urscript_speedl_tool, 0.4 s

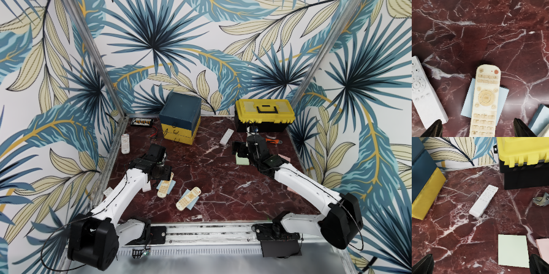R 219 692 477, -14 58 81, 99 16 5, 94. L -173 782 358, 4 93 35, 100 -1 -9, 68. Camera 901, 4 80 60, 100 -5 0

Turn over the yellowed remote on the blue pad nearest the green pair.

speedl(in_tool([0.000, 0.000, 0.000, 0.00, 0.00, 0.00]), a=5) # right
rq_move(0) # right
speedl(in_tool([-0.028, 0.004, 0.072, 0.00, -0.09, 0.03]), a=5) # left
rq_move(74) # left
